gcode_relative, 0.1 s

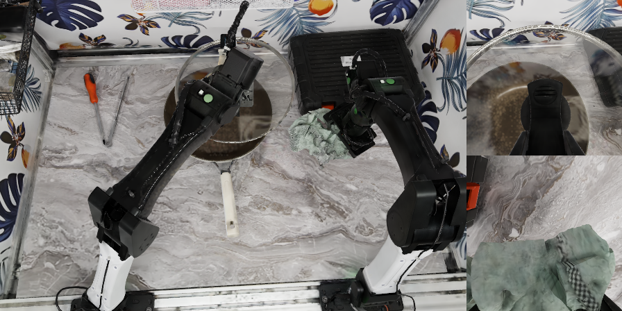R 380 -287 130, 8 3 -100, -87 -48 -9, 81. L 478 -11 251, 71 -11 -69, -9 -99 7, 31. Camera 13 16 917, 39 -3 -92, -5 -100 1

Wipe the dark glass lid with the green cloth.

T1 G91 G1 X-0.1 Y0.1 Z0.7 A0.0 B0.0 C0.0 S49.5
T2 G91 G1 X-0.3 Y0.6 Z0.7 A0.0 B0.0 C0.0 S0.0
